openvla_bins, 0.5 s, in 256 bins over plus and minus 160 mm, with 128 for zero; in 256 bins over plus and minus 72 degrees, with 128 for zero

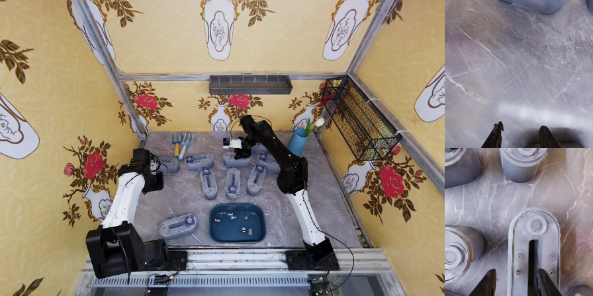R 75 35 982, -44 51 74, 3 -81 58, 39. L -295 171 826, -4 39 92, 98 -14 10, 35. Camera 886, -1 -64 -76

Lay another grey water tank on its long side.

123 140 155 128 129 129 113 128 128 128 128 128 128 98
